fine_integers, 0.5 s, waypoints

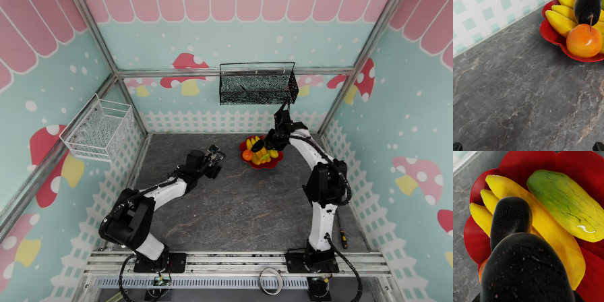R 514 -187 167, 48 16 -86, -41 -82 -39, 51. L 410 102 155, 76 -41 -50, -56 -80 -19, 84. Camera -131 36 890, 63 0 -77, 0 -100 0
51437,-18692,16682,-26759,7420,-6310,5129,40968,10234,15483,24374,-9213,14994,8400

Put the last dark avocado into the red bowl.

52651,-18168,16181,-26539,7081,-6572,1102,40976,10256,15455,24429,-9226,14953,8532
